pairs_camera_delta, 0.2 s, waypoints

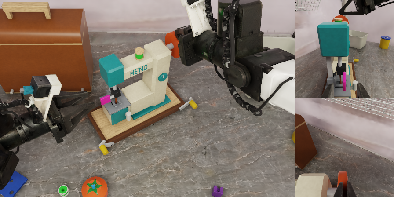R 73 -146 642, -48 -41 78, 85 -42 30, 6. L -137 6 621, 85 -41 34, 53 70 -48, 28. Camera 681, 4 -59 -81

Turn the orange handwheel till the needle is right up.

R: position x=+5 y=+16 z=+2 rotation rx=+3.8 ry=-3.0 rz=+1.8 grip=-1 | L: position x=+0 y=+0 z=+0 rotation rx=+0.0 ry=+0.1 rz=+0.1 grip=+1
